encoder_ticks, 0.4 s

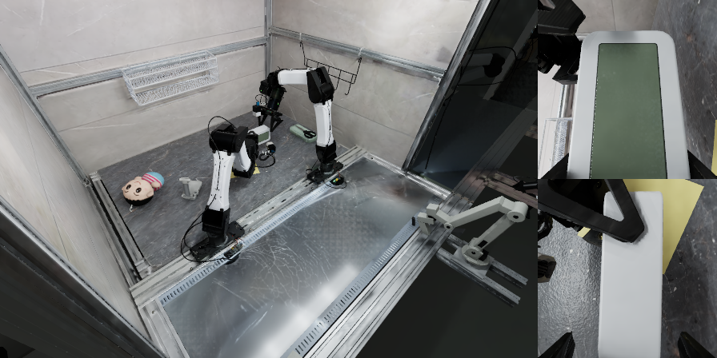R joints 3 105 90 -78 -29 -87, 329 -205 151, -7 49 -87, 100 2 -7, 82. L joints -56 125 49 75 -14 91, 325 -112 114, 74 -67 -2, 0 2 -100, 74. Camera -530 511 807, 56 -48 -67, -65 -76 0
2086,3244,3076,1164,1718,1056,82,1407,3468,2605,2902,1887,3080,74

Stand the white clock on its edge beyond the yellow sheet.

2124,3213,2965,1309,1697,1116,82,1408,3467,2605,2896,1890,3080,33
